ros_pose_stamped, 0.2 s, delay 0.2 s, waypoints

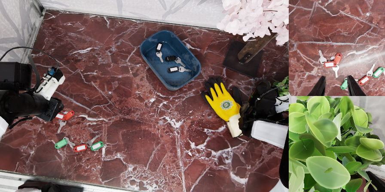R 421 -486 57, 35 -91 -23, -93 -36 1, 87. L 286 324 129, 26 -8 -96, -29 -96 0, 34. Camera 158 15 766, 30 4 -95, 14 -99 1
right_pose: {position: {x: 0.4215, y: -0.4860, z: 0.0570}, orientation: {x: 0.649, y: -0.441, z: 0.511, w: 0.352}}
right_gripper: {position: 0.0868}
left_pose: {position: {x: 0.2860, y: 0.3241, z: 0.1293}, orientation: {x: 0.979, y: -0.146, z: 0.137, w: 0.021}}
left_gripper: {position: 0.0339}

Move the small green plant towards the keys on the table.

right_pose: {position: {x: 0.4307, y: -0.5001, z: 0.0454}, orientation: {x: 0.652, y: -0.437, z: 0.508, w: 0.354}}
right_gripper: {position: 0.0879}
left_pose: {position: {x: 0.2861, y: 0.3230, z: 0.1294}, orientation: {x: 0.979, y: -0.151, z: 0.135, w: 0.023}}
left_gripper: {position: 0.0341}
